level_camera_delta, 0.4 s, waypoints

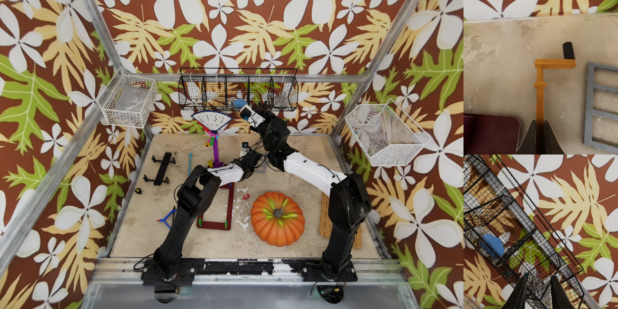R 110 494 642, -19 -15 97, 62 -78 0, 25. L 57 821 610, -3 65 76, 100 5 -1, 8. Camera 881, 0 78 63, 100 0 0

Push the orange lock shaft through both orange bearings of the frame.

R493486467516481490501 L483439459496521506492
